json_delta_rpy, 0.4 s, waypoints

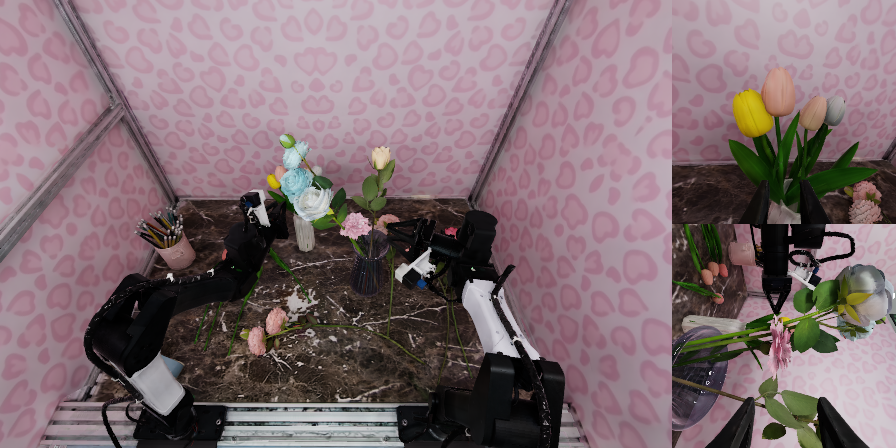R 335 -190 305, 41 91 -7, -4 10 99, 46. L 473 96 255, 97 -26 3, -26 -93 24, 22. Camera -125 -67 885, 65 1 -76, 0 -100 -1

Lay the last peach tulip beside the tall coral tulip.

{"right": {"position": {"x": 0.0, "y": 0.0, "z": 0.1}, "rotation": {"roll": 0.0, "pitch": -0.1, "yaw": 0.0}, "grip": 0.51}, "left": {"position": {"x": 1.5, "y": 1.8, "z": -2.0}, "rotation": {"roll": 0.0, "pitch": 0.1, "yaw": 1.1}, "grip": 0.23}}
